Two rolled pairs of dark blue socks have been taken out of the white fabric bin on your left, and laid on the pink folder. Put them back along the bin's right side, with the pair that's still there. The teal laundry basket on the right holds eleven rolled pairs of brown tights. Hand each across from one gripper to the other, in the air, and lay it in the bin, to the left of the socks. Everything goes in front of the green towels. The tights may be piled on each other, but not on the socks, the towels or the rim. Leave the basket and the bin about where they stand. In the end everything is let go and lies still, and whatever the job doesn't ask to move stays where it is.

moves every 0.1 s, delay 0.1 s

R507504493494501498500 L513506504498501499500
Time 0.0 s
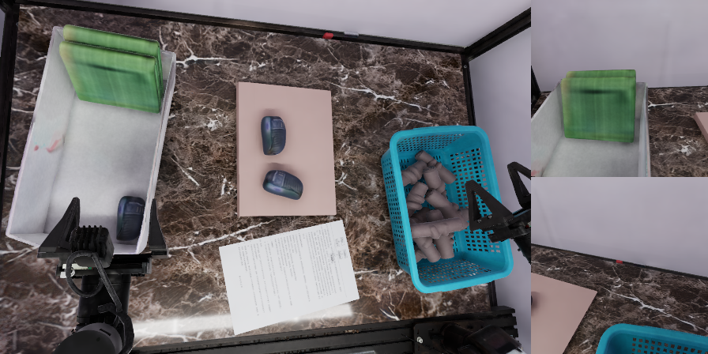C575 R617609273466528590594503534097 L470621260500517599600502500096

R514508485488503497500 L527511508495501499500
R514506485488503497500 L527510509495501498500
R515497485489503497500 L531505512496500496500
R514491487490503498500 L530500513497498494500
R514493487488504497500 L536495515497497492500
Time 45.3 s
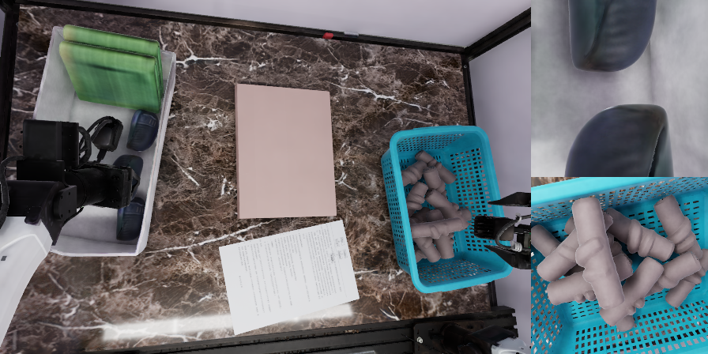C575 R631625251494599512503488599076 L465666273532591526595471486043

R497498494497487497500 L510516508503496494490
R497498495497489497500 L509517505502497495490
R497499494497490497500 L510520503500498495490
R497499494497491497500 L510521501499498495490
R497499494497492497500 L510522501499498496490
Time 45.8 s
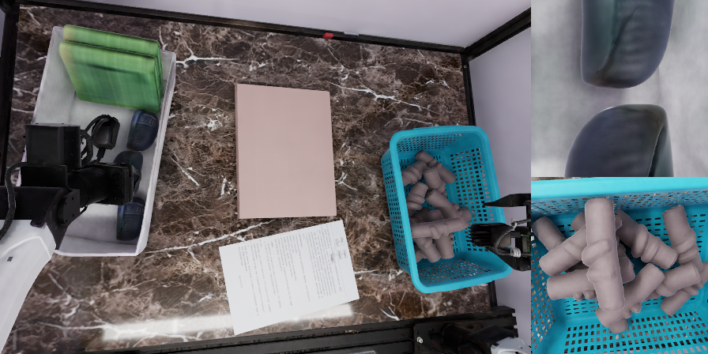C575 R630625250495599510493489599076 L465667275532590531595470489043

R498499495497493498500 L510523499498499496490
R499499495497495498500 L510522498498500496490
R500498495498496498500 L509519499498500496490
R500498495498497498500 L509518498498500496490
R500498495498497498500 L509517498497500497490
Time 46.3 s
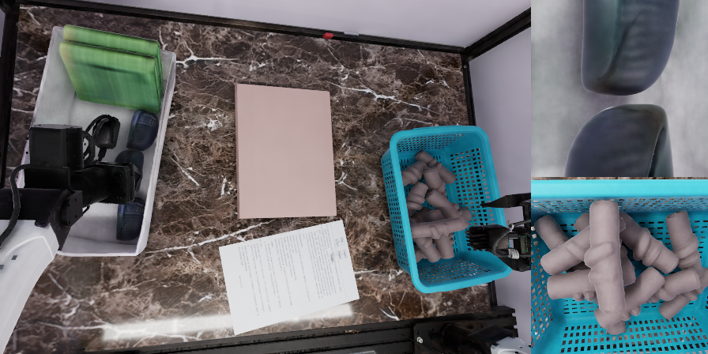C575 R629625250495599509489490599076 L465668276532589532595470490043

R500498496498497499500 L509518497497500497490
R500499497 L508516497497501497490
R500500498 L505510498
L502502500
L501503499
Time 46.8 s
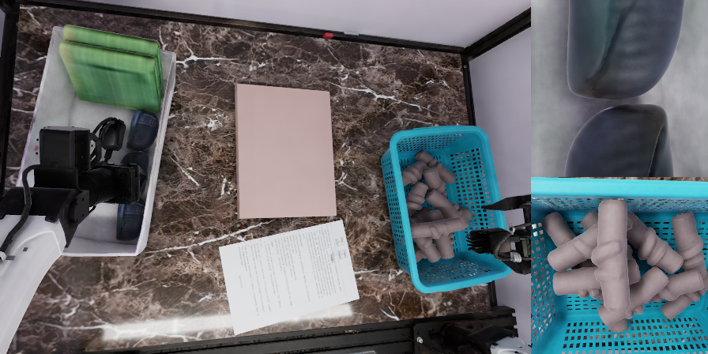C575 R630624249496600507486492599076 L467672276535588531594467490043

L500502497
L499502497
L499502497
L499502497
L499502497
L499502497
L499502497
L499502497
R499503500 L499502498499500500519
R498506501499500499500 L499502497499500500519
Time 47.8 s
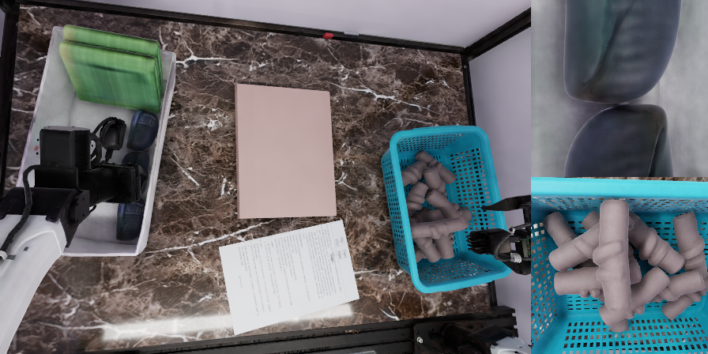C575 R629624249496600507486492599076 L467672276535588531594466490043

R496509501 L499502498499500500518
R496511500498501499500
R496514500497502499500 L495487500500503502500
R497516499496503498500 L491476500501507503500
R497520498495503498500 L489468500503515505500
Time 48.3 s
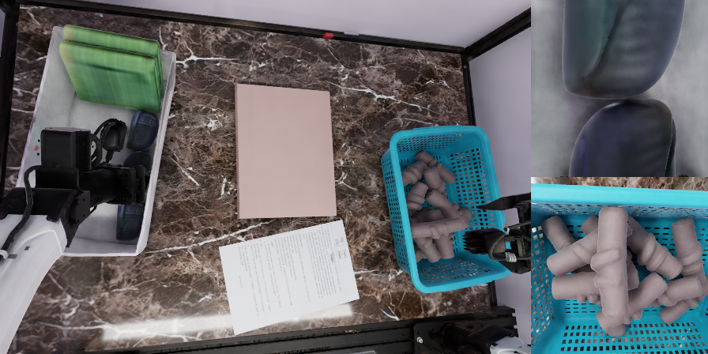C575 R627626249496600507484493599076 L467673274535589528594466489060

R497521498495503497500 L488462505506521507500
R497522498495503497500 L488459510509525508500
R496521498495503497500 L489460510510528508500
R496523498494503497500 L489464508510530509500
R496523498494503496500 L489468506509530509500
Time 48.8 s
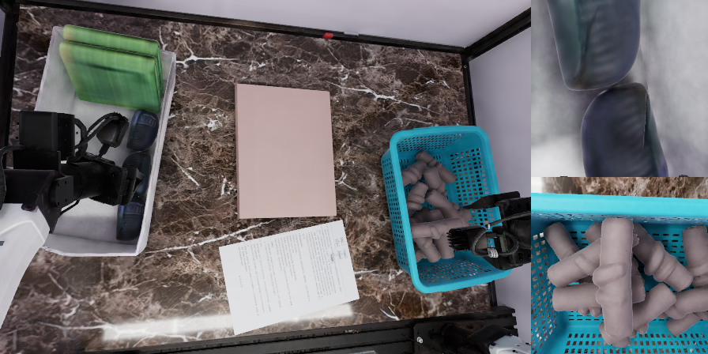C575 R625631249498600502485498599076 L464663275535591522590475464060

R496524498493503496500 L489472505508531509500
R496524497493503496500 L488474505507531510500
R497524497493504496500 L487475505507531510500
R498524496493504496500 L486475506507530510500
R498524495493504496500 L485476505507530511500
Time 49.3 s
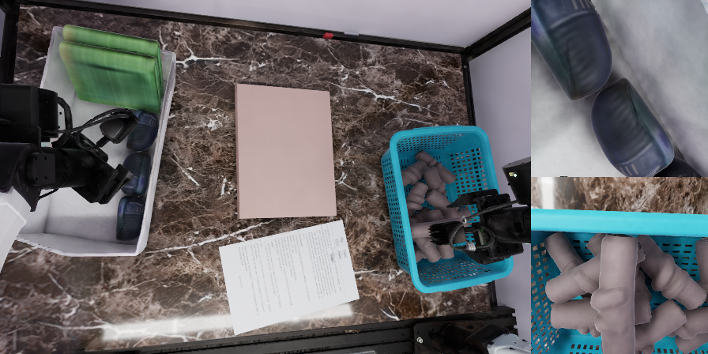C575 R622637250502600495486505599076 L461656277535592516573484434060

R498524495493503496500 L484476505507530511500
R498524495493503496500 L483476504507530512500
R498524495493503496500 L482476504507530512500
R499524494494503496500 L482476503507530512500
R499524494494503496500 L481476503507530512500
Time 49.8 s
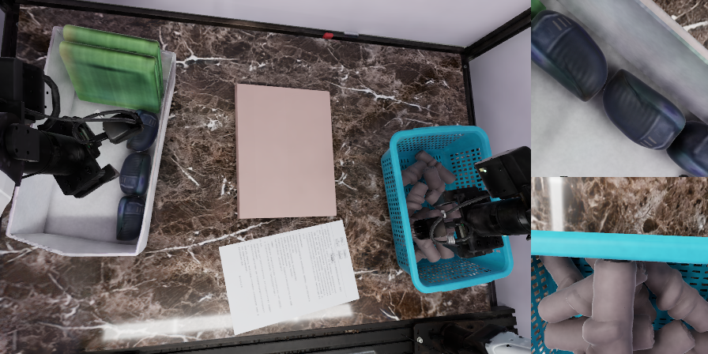C575 R620644250505599490487511599076 L458650279531595511547495412060

R499524494495503496500 L481476503507530512500
R499524494495502496500 L480475503506530512500
R500524494496502497500 L480475503506529511500
R501522494497502497500 L481476502505527511500
R503519494498502498500 L483479500504522509500
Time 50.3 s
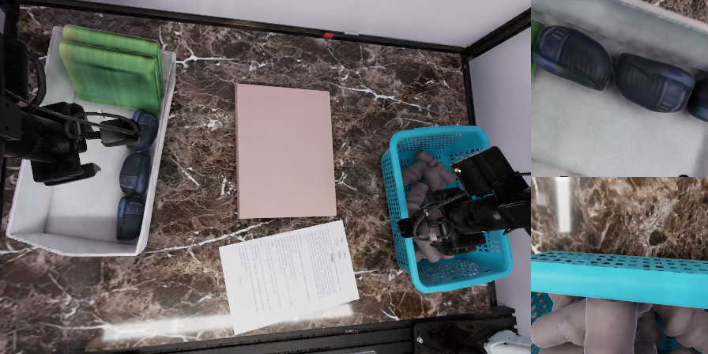C575 R618651250507599486488515598076 L453644282525596509516505401060

R503516494498502498500 L484481499503518508500
R503514494498502498500 L486483499503514507500
R503513494498502498500 L486483499503512507500
R503513493497502498500 L486483500503511506500
R504514492497502498500 L486482501503511506500
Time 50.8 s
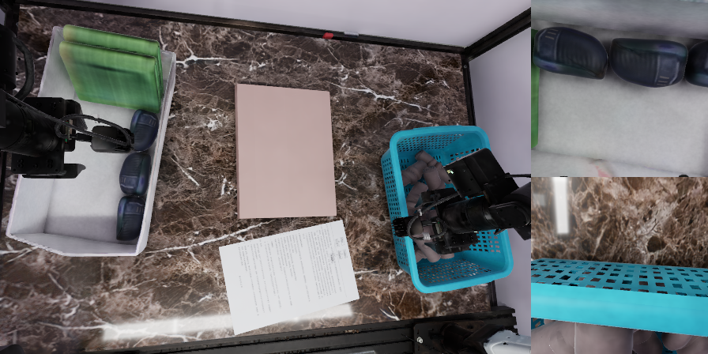C575 R618653250507599487488514598076 L451640282522597507498507400060

R504514492497502498500 L486483502503510506500
R504512492497502498500 L488486500503507505500
R504509493497502498500 L490489498502505505500
R504508493497501498500 L491490498502503504500
R504508492497501498500 L492490499502502504500
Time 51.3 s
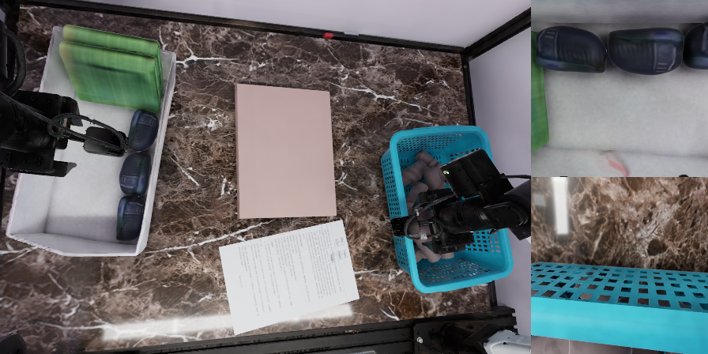C575 R618655250507599487488514598076 L449638282520598506490508401060

R504507492497501498500 L492490500502501503500
R504506493498501498500 L492489500502500503500
R503503496 L493490501502500503500
R501502498 L495493500
L498497499
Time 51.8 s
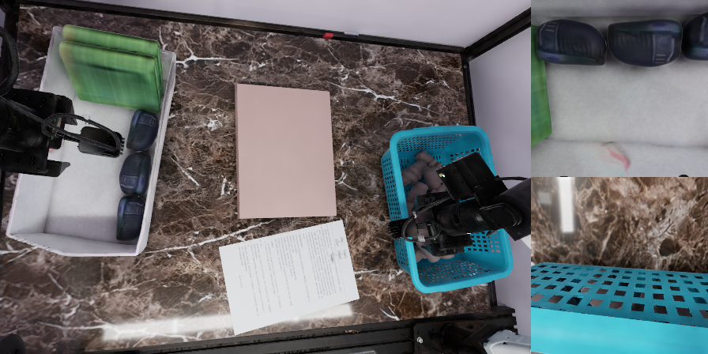C575 R619657248509598484489516598076 L448636282518598507489509401060

hold
hold
hold
hold
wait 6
R500499500500500500460 L510498498500500497520
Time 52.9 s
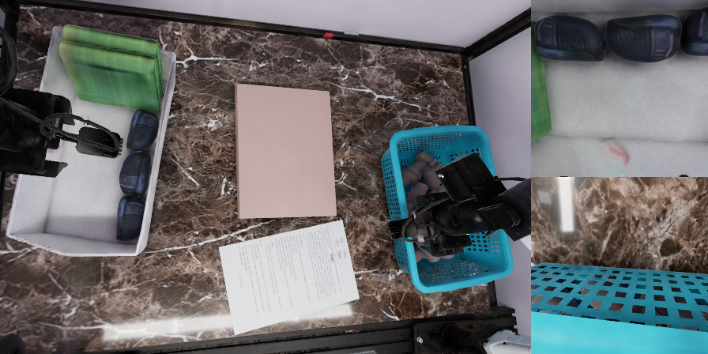C575 R619657248509598485490516598076 L447636282517598507489509401060

R500499500500500500460 L519497496498499494520
R500499500500500500460 L531496492496499489513
R500499500500500500460 L541495490495498485500
R500499500500500500461 L548494488493498482500
R500499500500500500462 L550494486492498480500
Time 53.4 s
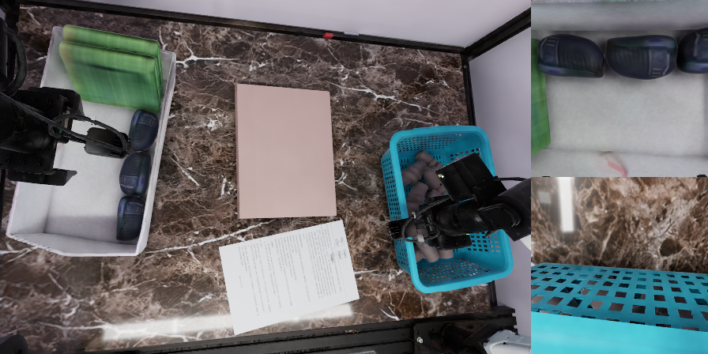C575 R619657248509598485490516598039 L454636281524597505489508401080

R498484501500501503462 L547494486491497479500
R496469502500503506490 L545494486490497479500
R496469502500503506490 L534496488492497483500
R489461504501505512490 L534497489492497484500
R485457502500507517490 L534497489491497483500
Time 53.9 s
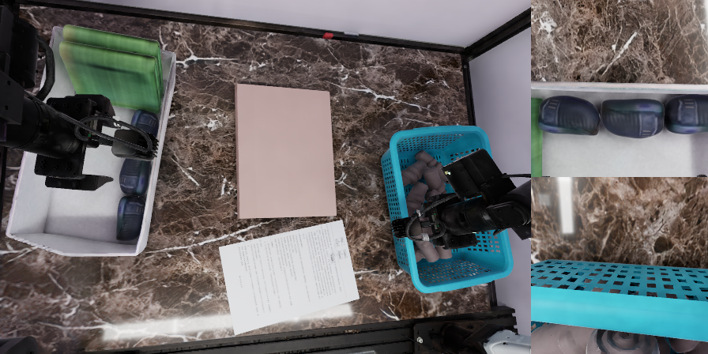C575 R617652249506599485490516598038 L466634278541591499492503400080

R485460502500507517490 L531495491493498485500
R479458504501509521490 L534494491492498483500
R474459503500510524490 L536495490491498482500
R468460504500511527490 L539495489490497480500
R464459507501512530490 L541495488489497479500
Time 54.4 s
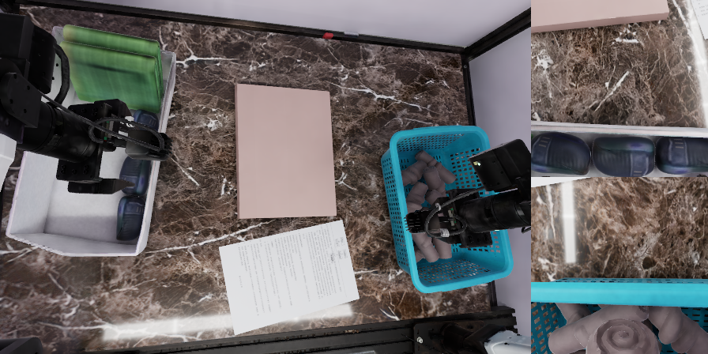C575 R611641251485598485495514599038 L475633276554584495494498400080

R461462507501512531490 L541494490490497478500
R458463509501512532490 L541492493491497477500
R456465513503512533490 L541490494492497477500
R455467516504512533490 L541489494493497477500
R455469516504512534490 L541488494493497477500
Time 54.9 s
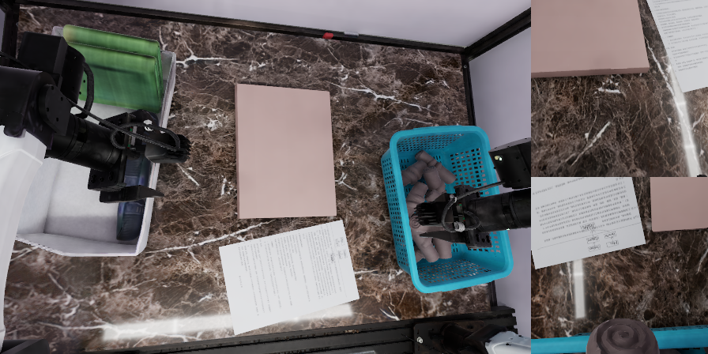C575 R599633252456589487504517599038 L487634272570570487495487401080

R456472514502511534490 L540486495493497477500
R455474514502511534490 L540483496494497476500
R454473516502510535490 L540481496494497476500
R453472517503510535490 L540481495494497476500
R451469516504509536490 L540480495494497476500
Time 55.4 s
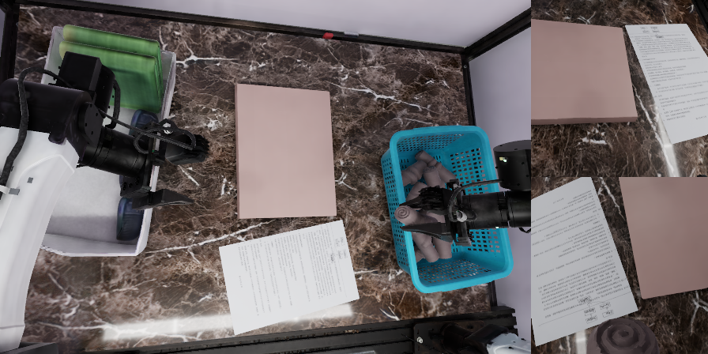C575 R587631255430572494514522597038 L498634269583553483494479403080

R450468516505508536490 L540479495494497475500
R451465517506508537490 L540478495495497475500
R451462519507508537490 L540477496495497475500
R451460519507507537490 L540476497495497475500
R451455520508507537490 L541474498495497475500
